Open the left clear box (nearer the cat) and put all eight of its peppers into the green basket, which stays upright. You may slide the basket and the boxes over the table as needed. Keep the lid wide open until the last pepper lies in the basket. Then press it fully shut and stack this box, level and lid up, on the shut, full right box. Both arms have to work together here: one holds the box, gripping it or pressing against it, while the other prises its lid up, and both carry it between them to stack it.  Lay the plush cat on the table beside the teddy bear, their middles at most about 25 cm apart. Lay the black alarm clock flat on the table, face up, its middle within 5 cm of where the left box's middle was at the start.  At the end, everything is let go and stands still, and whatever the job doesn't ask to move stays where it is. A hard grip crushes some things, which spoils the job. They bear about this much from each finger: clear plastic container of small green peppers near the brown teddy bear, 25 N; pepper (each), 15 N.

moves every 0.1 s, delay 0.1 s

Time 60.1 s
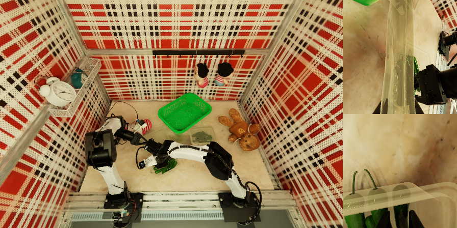C550 R475714325474596507465484592024 L463689348585552491536431437027

R504517504501501498495
R505514503501501497495
R505510504501501498495
R505508504501501498495
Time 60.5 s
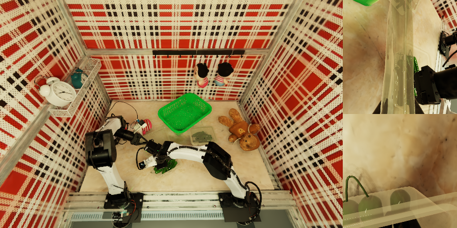C550 R475716325474596507465484592018 L463689348585552491536431436027

R505508503501501498495
R506507503501501498495
R507504502500501497500
R508491500499500497500
